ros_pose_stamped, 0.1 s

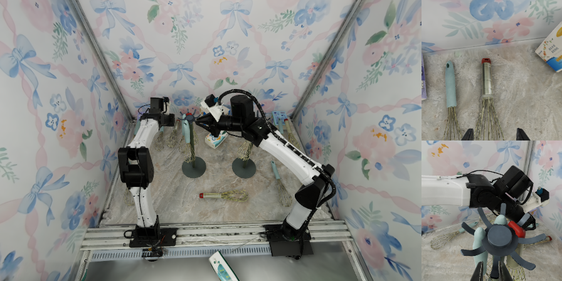R 346 92 404, 35 90 -28, 93 -37 -5, 13. L 563 263 188, 68 -16 -72, -16 -99 7, 40. Camera -130 79 913, 60 -5 -80, -4 -100 3
right_pose: {position: {x: 0.3464, y: 0.0916, z: 0.4036}, orientation: {x: -0.670, y: -0.436, z: -0.486, w: 0.352}}
right_gripper: {position: 0.0131}
left_pose: {position: {x: 0.5634, y: 0.2632, z: 0.1878}, orientation: {x: 0.924, y: -0.061, z: 0.372, w: 0.060}}
left_gripper: {position: 0.0396}

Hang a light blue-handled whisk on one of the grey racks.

right_pose: {position: {x: 0.3388, y: 0.0965, z: 0.4094}, orientation: {x: -0.661, y: -0.444, z: -0.487, w: 0.360}}
right_gripper: {position: 0.0185}
left_pose: {position: {x: 0.5779, y: 0.2662, z: 0.1520}, orientation: {x: 0.953, y: -0.053, z: 0.297, w: 0.027}}
left_gripper: {position: 0.0399}
